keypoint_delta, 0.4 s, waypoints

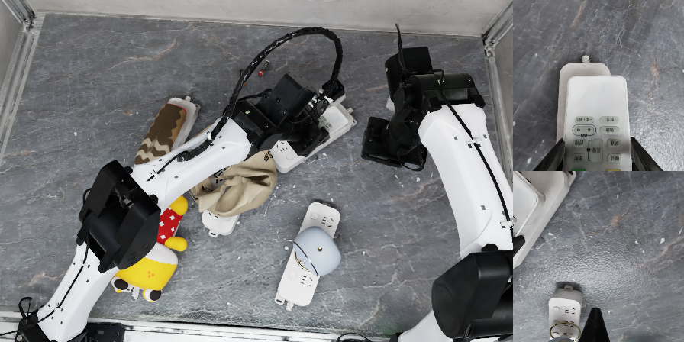R 231 697 283, 0 100 6, 97 2 -23, 0. L 125 768 376, 58 75 31, 54 -7 -84, 54. Camera 841, 0 94 34, 100 0 0

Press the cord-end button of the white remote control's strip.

R500502500500500497500500498 L498520502493505507497504496
